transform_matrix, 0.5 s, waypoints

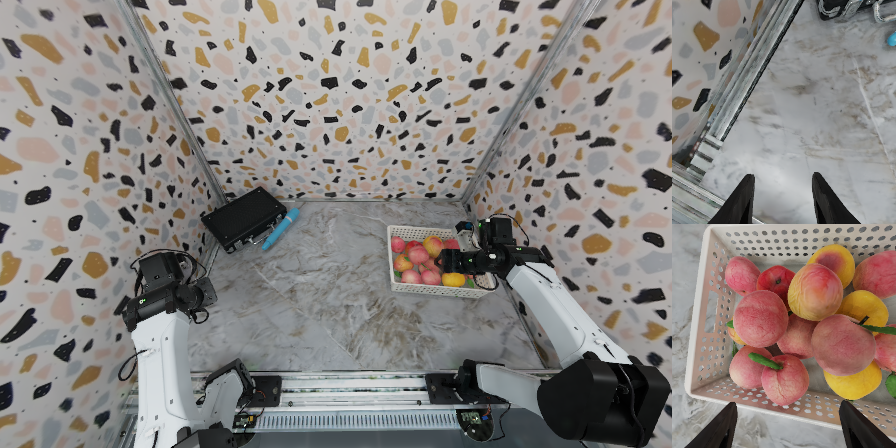R 308 -298 168, 47 17 -87, 2 -98 -18, 74. L 199 421 175, 42 24 -87, 50 -86 1, 40. Camera -57 65 790, 64 -2 -77, -1 -100 2
right matrix: 0.881 0.022 0.472 0.308 -0.065 -0.984 0.168 -0.298 0.468 -0.179 -0.865 0.168; gripper: 0.074
left matrix: 0.752 0.505 0.423 0.199 0.443 -0.863 0.242 0.421 0.488 0.005 -0.873 0.175; gripper: 0.040

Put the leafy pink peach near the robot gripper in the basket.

right matrix: 0.915 0.025 0.402 0.274 -0.055 -0.981 0.186 -0.304 0.399 -0.192 -0.897 0.192; gripper: 0.073
left matrix: 0.752 0.506 0.423 0.199 0.444 -0.863 0.242 0.421 0.488 0.006 -0.873 0.175
